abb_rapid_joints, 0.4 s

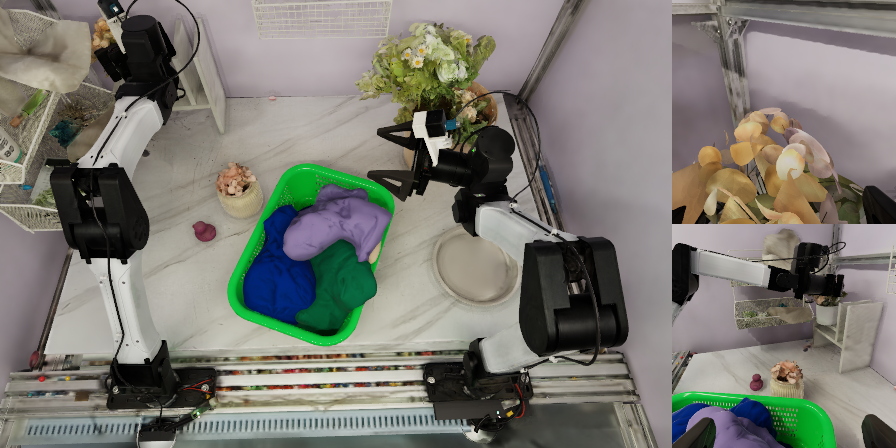R joints 3 89 45 52 -73 9, 348 -117 281, 24 97 4, 97 -24 -1, 91. L joints -2 128 115 4 -39 -7, 639 388 295, 78 61 -15, 62 -79 2, 91. Camera -99 -29 859, 47 -1 -88, -2 -100 0
T_ROB_R: MoveAbsJ [3.0,88.6,45.4,52.2,-72.9,8.8], vmax, fine, tool0;
T_ROB_R: g_MoveTo 90.6;
T_ROB_L: MoveAbsJ [-2.3,127.9,114.7,4.1,-39.2,-6.7], vmax, fine, tool0;
T_ROB_L: g_MoveTo 91.0;

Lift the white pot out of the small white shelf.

T_ROB_R: MoveAbsJ [3.0,88.6,45.4,52.1,-72.9,8.8], vmax, fine, tool0;
T_ROB_R: g_MoveTo 90.8;
T_ROB_L: MoveAbsJ [-1.0,130.3,118.3,1.2,-37.5,-6.3], vmax, fine, tool0;
